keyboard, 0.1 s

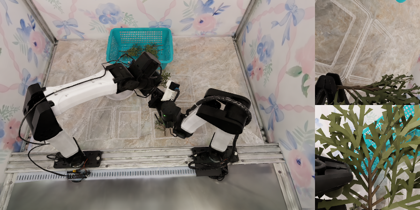R -12 702 447, -37 9 92, 73 64 24, 7. L 2 647 445, 43 76 48, 65 -63 42, 24. Camera 838, 0 89 46, 100 0 0

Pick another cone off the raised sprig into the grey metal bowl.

R> x7 L> x3
